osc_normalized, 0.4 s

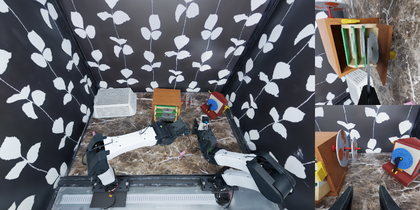R 322 -219 173, 99 -7 -10, -7 -100 0, 42. L 261 -7 212, 74 -6 -67, -67 5 -74, 3. Camera -122 56 856, 64 -1 -77, -1 -100 1

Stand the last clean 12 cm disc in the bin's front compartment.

[0.000, 0.000, 0.000, 0.000, 0.000, 0.000, 0.11, 0.043, -0.003, -0.080, -0.010, -0.008, 0.000, 1.00]
